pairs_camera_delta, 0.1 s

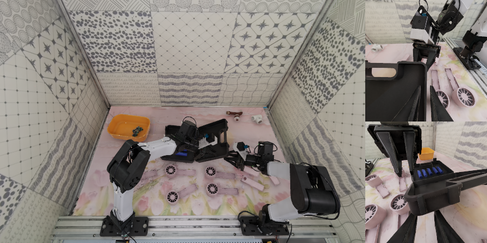R 232 180 874, -87 -8 48, 40 -68 61, 29. L 149 153 830, 91 35 22, -13 75 -65, 21. Camera 886, 1 -64 -77

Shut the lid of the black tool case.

R: position x=-11 y=-23 z=-15 rotation rx=+1.5 ry=+0.1 rz=+0.0 grip=+1 | L: position x=-33 y=-23 z=-30 rotation rx=+0.4 ry=+1.3 rz=+0.8 grip=+1
